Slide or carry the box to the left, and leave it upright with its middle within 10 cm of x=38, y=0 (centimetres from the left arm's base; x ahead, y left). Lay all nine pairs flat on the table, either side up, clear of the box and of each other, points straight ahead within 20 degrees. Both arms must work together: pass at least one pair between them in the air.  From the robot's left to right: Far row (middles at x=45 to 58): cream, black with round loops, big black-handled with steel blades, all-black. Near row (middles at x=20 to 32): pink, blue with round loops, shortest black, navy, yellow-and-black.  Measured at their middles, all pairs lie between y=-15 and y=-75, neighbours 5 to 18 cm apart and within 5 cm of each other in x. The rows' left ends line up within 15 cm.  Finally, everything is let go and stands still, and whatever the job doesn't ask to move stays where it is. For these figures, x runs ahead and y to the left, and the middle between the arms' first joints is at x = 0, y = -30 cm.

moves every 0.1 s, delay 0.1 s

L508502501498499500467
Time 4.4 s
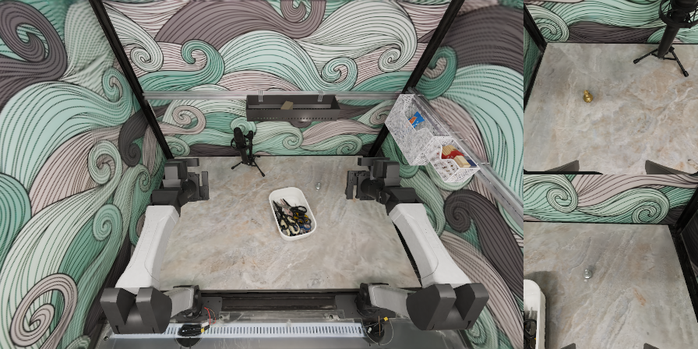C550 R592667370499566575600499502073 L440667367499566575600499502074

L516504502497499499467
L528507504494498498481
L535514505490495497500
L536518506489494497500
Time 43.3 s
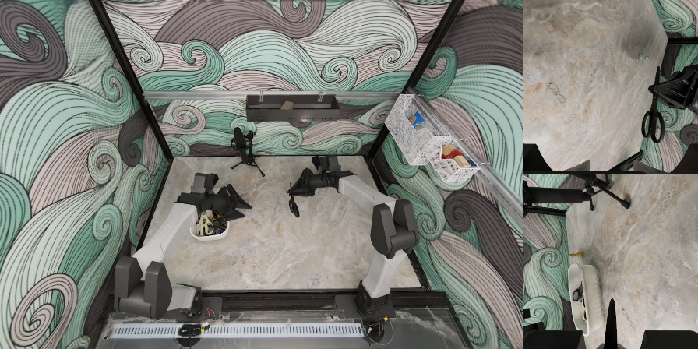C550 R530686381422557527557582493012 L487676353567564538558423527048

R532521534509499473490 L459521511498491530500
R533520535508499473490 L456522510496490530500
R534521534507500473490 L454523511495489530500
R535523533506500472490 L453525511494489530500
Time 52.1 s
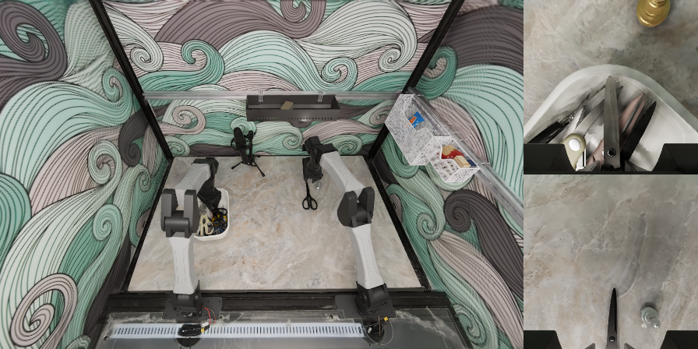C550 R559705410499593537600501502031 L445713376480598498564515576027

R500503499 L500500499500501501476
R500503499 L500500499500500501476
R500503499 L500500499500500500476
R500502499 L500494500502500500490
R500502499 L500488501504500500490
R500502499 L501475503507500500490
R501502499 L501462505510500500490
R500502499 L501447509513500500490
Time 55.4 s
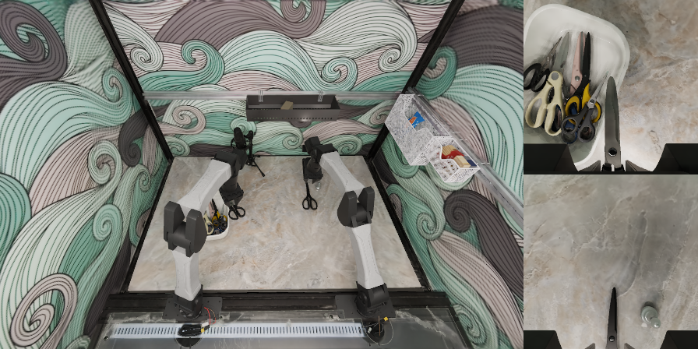C550 R559705410499593536600501502031 L471688365483598513588509547025

L506491493500502497490
L503493494
L501496496
L500499498
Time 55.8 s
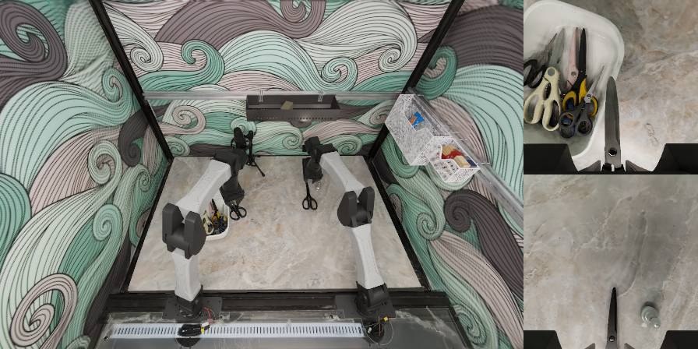C550 R559705410499593536600501502031 L473686364486598514589506546025

hold
hold
hold
R498498498500500502509 L502500500500500498490
R496496495500500505509 L505499500501501495490
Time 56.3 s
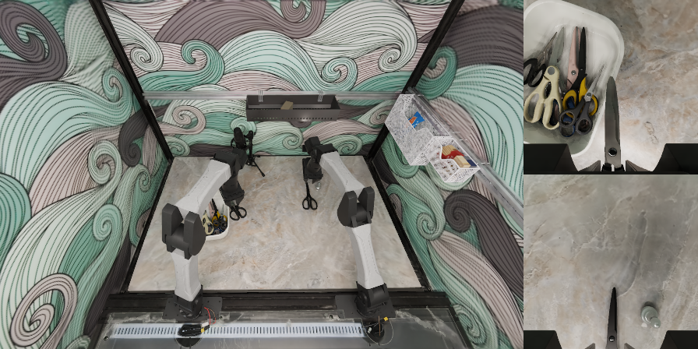C550 R559705410499593536600501502033 L473686364487598514589506545025

R490490489501500512505 L512497500504502488490
R485477485502500518500 L517495501506502483490
R480460482504500524500 L520493500506503479490
R479448484506501527500 L523493499506504477490
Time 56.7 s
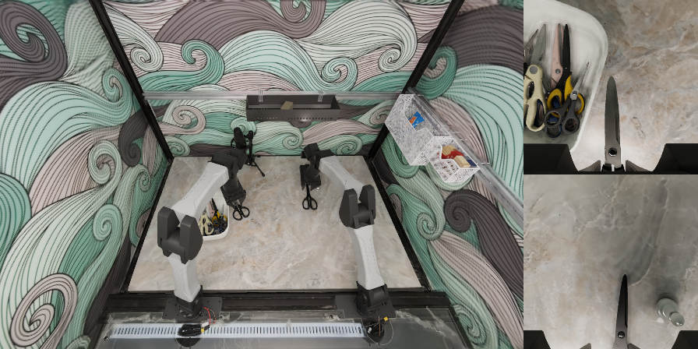C550 R556712404490595529599510503040 L477685364499598520590492543025

R480448483506502529500 L522494499505503475490
R479453481504502529500 L522495498504503475490
R478459478502501529500 L523494498504504474490
R478461477501501529500 L524493497504504474490
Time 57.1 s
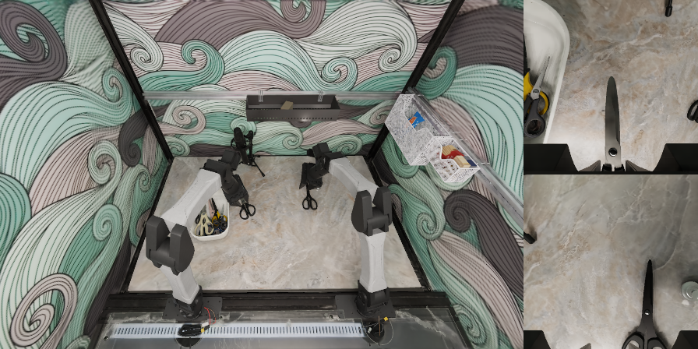C550 R550703399466588533593535502040 L485682365524593529586466537025

R478460477501500529500 L523492497504504474490
R478458477501501529500 L523492497503504474490
R479456477501501529500 L523492497503503474490
R479456475501501529500 L523492496502503474490
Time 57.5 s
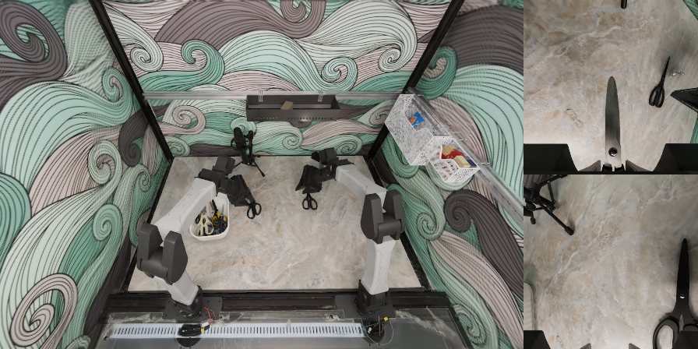C550 R543698392444576532581559501040 L492680365549580536576441527025

R480456475500500529500 L523491495502503474490
R481457474499500528500 L522491496501502473490
R482458473498500528500 L521491495500502473490
R483459472498500528500 L520492494499503474490
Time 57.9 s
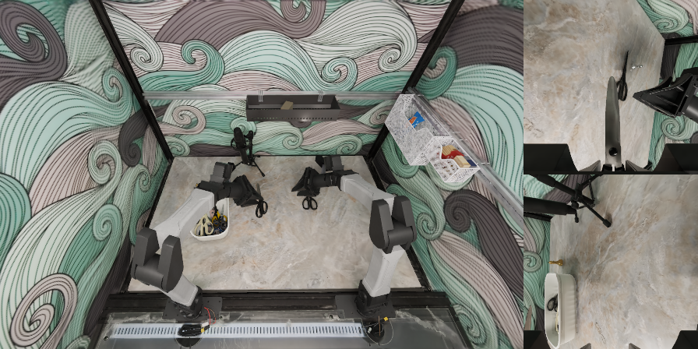C550 R537692386425557533561579502040 L501677366570559540559420515025

R483460472497500528500 L519492494498503475490
R483460471495500528500 L519492494498503475490
R483462470493499527500 L520493493497504475490
R482463469491498527500 L520496493495504475490
